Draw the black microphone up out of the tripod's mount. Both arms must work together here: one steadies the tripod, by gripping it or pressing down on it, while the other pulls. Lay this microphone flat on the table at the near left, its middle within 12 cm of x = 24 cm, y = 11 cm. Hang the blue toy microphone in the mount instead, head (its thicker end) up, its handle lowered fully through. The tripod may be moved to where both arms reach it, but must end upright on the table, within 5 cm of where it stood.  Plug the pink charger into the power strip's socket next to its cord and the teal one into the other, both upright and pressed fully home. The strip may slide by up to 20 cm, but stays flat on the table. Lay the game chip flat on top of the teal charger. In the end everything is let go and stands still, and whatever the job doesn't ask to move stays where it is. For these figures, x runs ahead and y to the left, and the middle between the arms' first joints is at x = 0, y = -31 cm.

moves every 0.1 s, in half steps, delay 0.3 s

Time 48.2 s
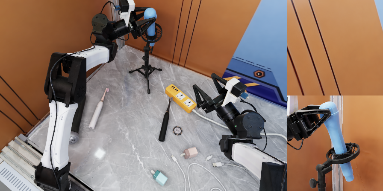C553 R551619356445468577582501558085 L508595416592469524533531411048

L500554521
L499552519500500500490
L498542513
L498532508
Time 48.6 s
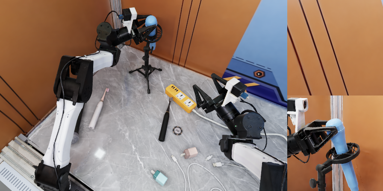C553 R551619356445468577582501558085 L509604420592468523533531411048

L497524506
L497524506
L497524506
L499524505
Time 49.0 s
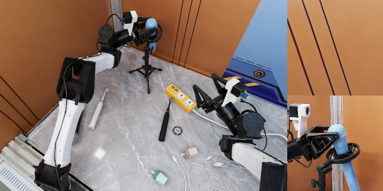C553 R551619356445468577582501558085 L510607421592468523533531411048

L499520503
L499516503
L501514502
L501514502
